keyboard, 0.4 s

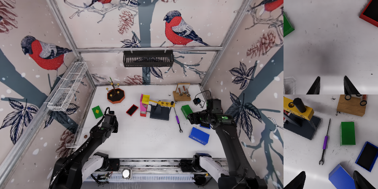R 330 684 373, -15 82 55, 97 0 26, 76. L -239 825 375, -7 83 55, 99 10 -3, 35. Camera 899, -2 77 64, 100 2 0

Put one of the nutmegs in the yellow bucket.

L> a95 r36 s18 k7 q7 j4
